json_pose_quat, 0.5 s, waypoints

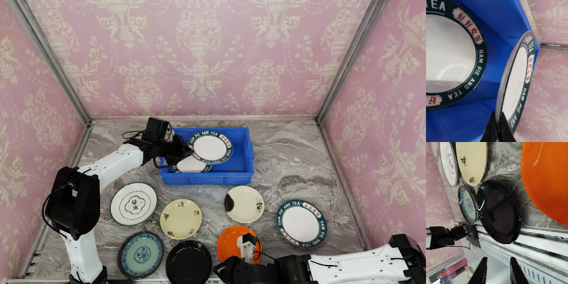R 40 -65 97, 26 68 -68, -24 -63 -73, 26. L 441 38 143, 38 -66 -64, 30 -57 77, 5. Camera -118 -49 887, 63 0 -78, 0 -100 -1
{"right": {"position": [0.040, -0.065, 0.097], "rotation": [0.394, -0.901, 0.168, -0.073], "gripper": 0.026}, "left": {"position": [0.441, 0.038, 0.143], "rotation": [0.406, 0.878, 0.223, 0.116], "gripper": 0.005}}

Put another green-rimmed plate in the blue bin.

{"right": {"gripper": 0.027}, "left": {"position": [0.442, 0.031, 0.154], "rotation": [0.419, 0.874, 0.211, 0.122], "gripper": 0.000}}
